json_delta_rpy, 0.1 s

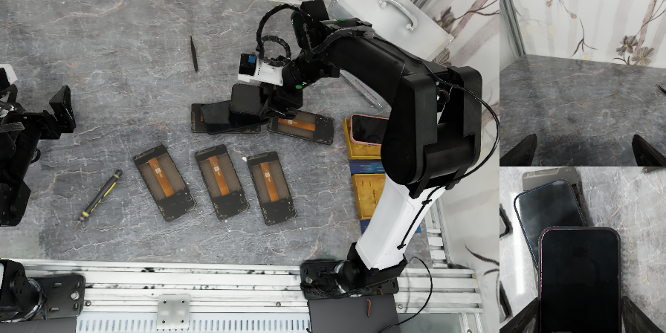R 390 -154 56, 4 41 -91, 99 -13 -2, 74. L 366 294 98, 97 -7 -23, -5 -99 10, 94. Camera -8 10 707, 34 -17 -93, -6 -99 15

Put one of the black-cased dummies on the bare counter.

{"right": {"position": {"x": 12.8, "y": -1.8, "z": -0.6}, "rotation": {"roll": 0.2, "pitch": -0.1, "yaw": -1.1}, "grip": 0.35}}
